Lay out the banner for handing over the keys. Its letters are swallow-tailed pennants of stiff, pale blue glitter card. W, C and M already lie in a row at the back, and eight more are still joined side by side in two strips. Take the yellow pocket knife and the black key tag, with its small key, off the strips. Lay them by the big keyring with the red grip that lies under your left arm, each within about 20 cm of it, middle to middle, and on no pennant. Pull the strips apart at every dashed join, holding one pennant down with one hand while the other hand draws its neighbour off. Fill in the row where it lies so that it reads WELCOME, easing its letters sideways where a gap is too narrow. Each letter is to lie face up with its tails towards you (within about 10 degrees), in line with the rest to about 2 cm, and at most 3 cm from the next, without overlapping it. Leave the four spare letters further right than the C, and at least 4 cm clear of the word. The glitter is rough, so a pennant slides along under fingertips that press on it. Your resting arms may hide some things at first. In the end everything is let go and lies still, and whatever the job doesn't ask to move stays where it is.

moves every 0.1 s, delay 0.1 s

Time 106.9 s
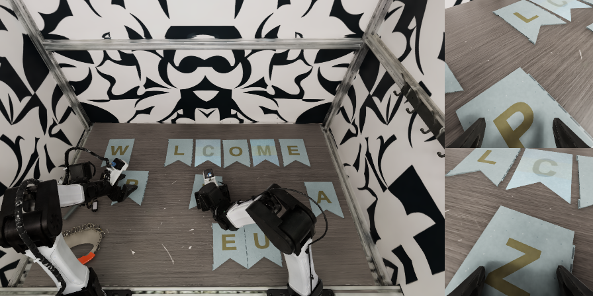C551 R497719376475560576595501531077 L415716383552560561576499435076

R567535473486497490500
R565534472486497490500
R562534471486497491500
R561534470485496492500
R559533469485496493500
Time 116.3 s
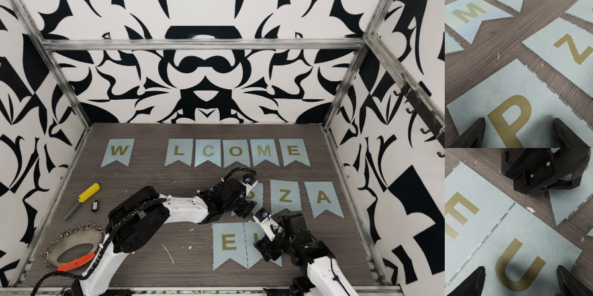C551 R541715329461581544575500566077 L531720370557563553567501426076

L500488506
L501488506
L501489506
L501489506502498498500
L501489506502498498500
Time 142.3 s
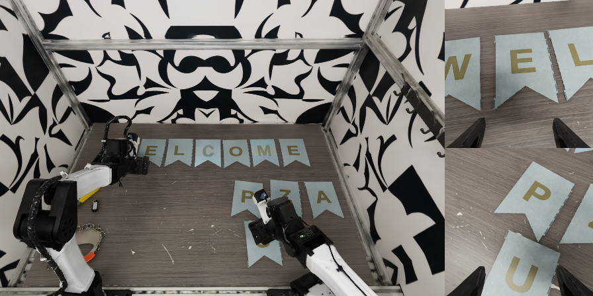C551 R538700337472580553589501546077 L423707407507572569599501489076

L511495564514506498500
L510498555512506499500
L508505541510505499500
L506511532508505499500
L505508522507504499500
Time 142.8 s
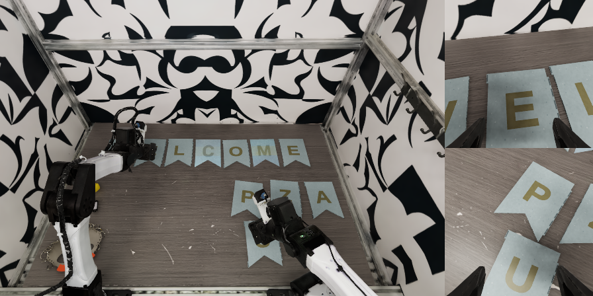C551 R538700337472580553589501546077 L425712423510566575599501486076

L504500518507504500500
L503492516507503500500
L503489515507503500500
L503490514506503500500
L503491513506503500500
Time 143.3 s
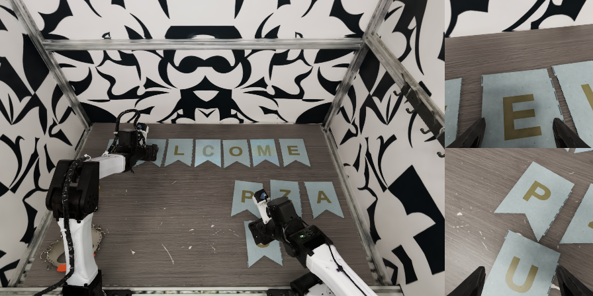C551 R538700337472580553589501546077 L426713425511565576599501485076

L502493511505503500500
L501498506503502500500
L500501503
hold
hold
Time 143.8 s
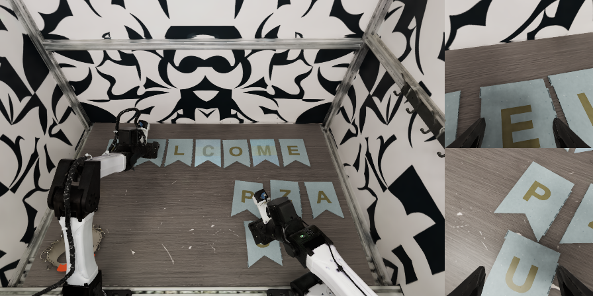C551 R538700337472580553589501546077 L427712428513561578598502482076

hold
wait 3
L500509501501500500500
L501517503503499500500
L501529499500499500500
L499538494497499500500
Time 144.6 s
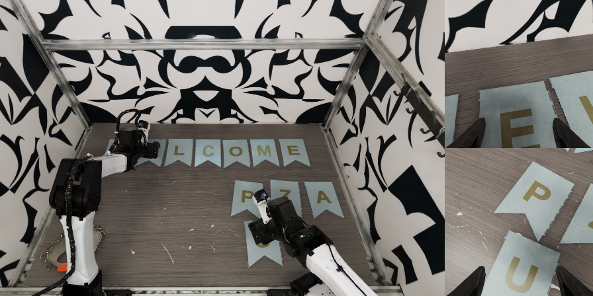C551 R538700337472580553589501546077 L427714429513559580598502482076

L497540485492499500500
L497540480489499500500
L487544473485495501500
L476559463479492503500
L472557463480490503500
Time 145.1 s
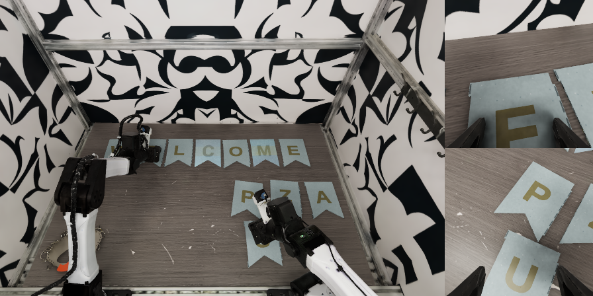C551 R538700337472580553589501546077 L427720429513560579598501483076

L468554463480489504500
L464554463480488505500
L460554462479488506500
L474538472486493504500
L490521483492498502500
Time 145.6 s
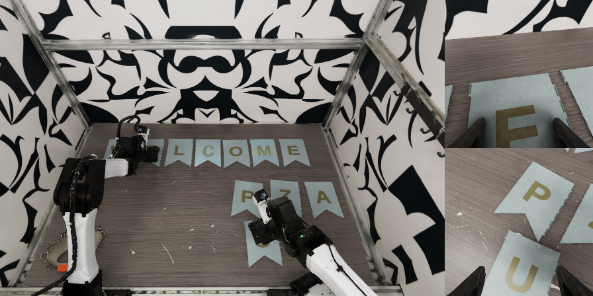C551 R538700337472580553589501546077 L424720429511559580599500486076

L493510489496498502500
L493500495499497502500
L494491493497498502500
L496482491496500501500
L496472484495499501500
L495461477495499502500
